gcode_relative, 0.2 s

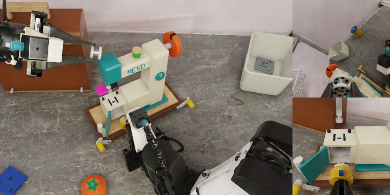R 313 9 80, 85 45 -28, 47 -88 1, 6. L 320 83 335, 7 -97 -25, -68 14 -72, 21. Camera -29 0 681, 59 -4 -81, -2 -100 4

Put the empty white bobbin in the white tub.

T1 G91 G1 X0.0 Y0.0 Z0.0 A-0.1 B-0.1 C0.0 S0.0
T2 G91 G1 X0.0 Y0.0 Z0.0 A0.0 B0.0 C0.0 S10.8
